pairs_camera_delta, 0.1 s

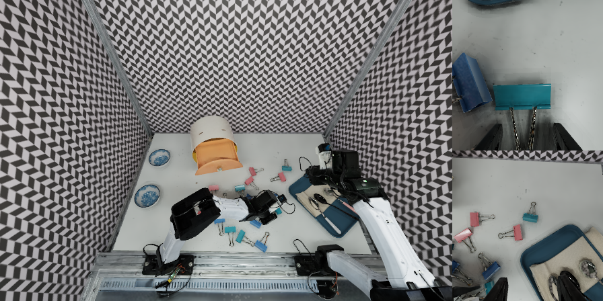R 352 81 736, -6 -9 99, 100 -7 5, 46. L 214 292 869, 59 30 75, 38 72 -58, 45. Camera 880, -1 -63 -78

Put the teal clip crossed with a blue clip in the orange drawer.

R: position x=+0 y=+0 z=+0 grip=+1 | L: position x=+2 y=+3 z=+10 rotation rx=+0.2 ry=-0.9 rz=-1.1 grip=-1
